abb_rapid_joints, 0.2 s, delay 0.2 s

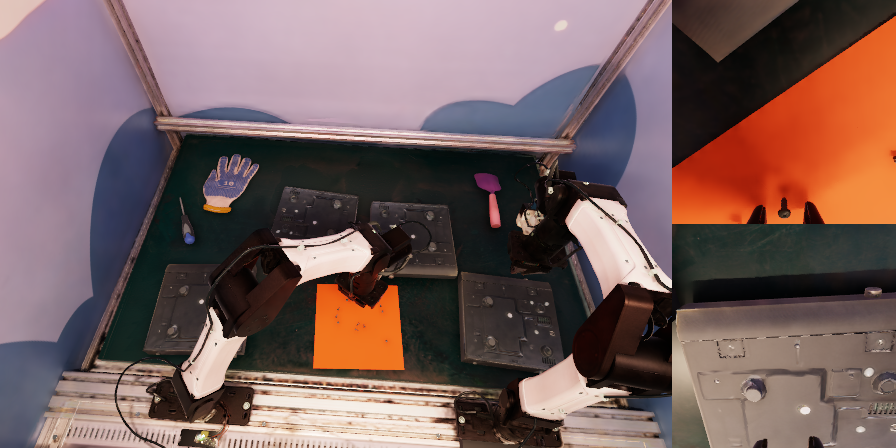R joints -5 94 78 -75 -1 0, 286 -340 142, -1 1 -100, -12 -99 0, 19. L joints -50 123 89 -57 0 -19, 242 -4 22, -2 1 -100, -55 -84 0, 19. Camera -92 43 851, 55 2 -84, 6 -100 2
T_ROB_R: MoveAbsJ [-5.4,93.7,77.8,-74.6,-0.8,0.0], vmax, fine, tool0;
T_ROB_R: g_MoveTo 18.8;
T_ROB_L: MoveAbsJ [-49.9,122.6,88.6,-56.9,0.4,-18.6], vmax, fine, tool0;
T_ROB_L: g_MoveTo 19.1;

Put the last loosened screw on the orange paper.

T_ROB_R: g_MoveTo 19.8;
T_ROB_L: MoveAbsJ [-50.6,122.1,88.7,-57.6,0.0,-19.8], vmax, fine, tool0;
T_ROB_L: g_MoveTo 20.1;
